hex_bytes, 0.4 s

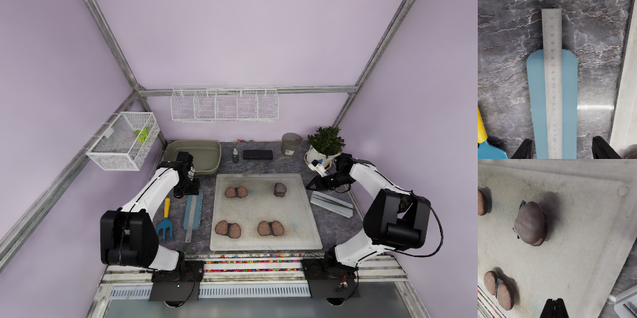R 338 678 374, -57 81 15, 81 52 25, 0. L -231 679 350, -1 99 14, 100 1 4, 48. Camera 795, 0 77 63, 100 1 0

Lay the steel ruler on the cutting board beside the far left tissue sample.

7FE805802800800800FFF7107C58FF8047EA7F876E
